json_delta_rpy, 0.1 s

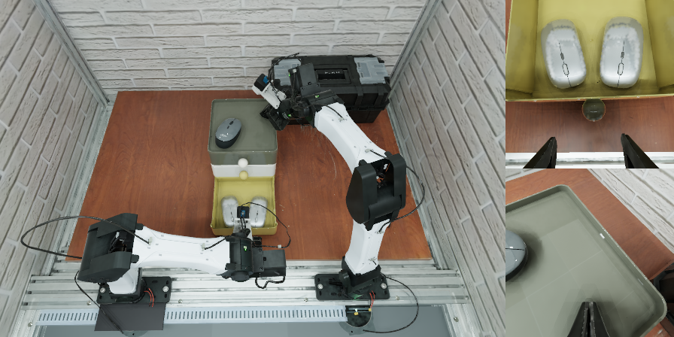R 457 -73 222, 44 62 -66, 83 -55 4, 0. L 110 1 82, 57 2 -82, -4 -100 -5, 59. Camera -141 -39 908, 51 1 -86, -1 -100 -2

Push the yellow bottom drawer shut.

{"right": {"position": {"x": 0.0, "y": -0.2, "z": -0.4}, "rotation": {"roll": 0.0, "pitch": 0.0, "yaw": -0.3}}, "left": {"position": {"x": 9.0, "y": 0.1, "z": -8.5}, "rotation": {"roll": 0.0, "pitch": -0.9, "yaw": -0.1}, "grip": 0.63}}
